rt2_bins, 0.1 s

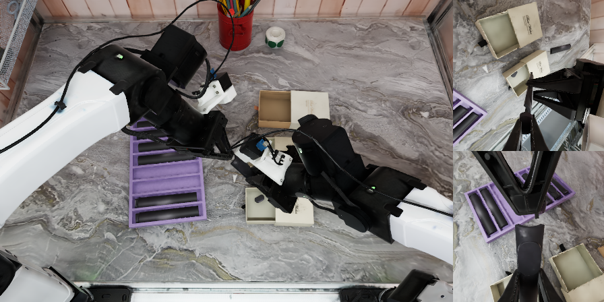R 230 -38 119, 31 67 -68, 90 -43 -1, 20. L 253 17 176, -14 -59 -79, -32 -73 61, 10. Camera 29 8 693, 40 1 -92, 0 -100 -1

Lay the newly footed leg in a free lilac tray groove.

0 128 128 128 128 128 128 255 128 127 127 128 128 128 255
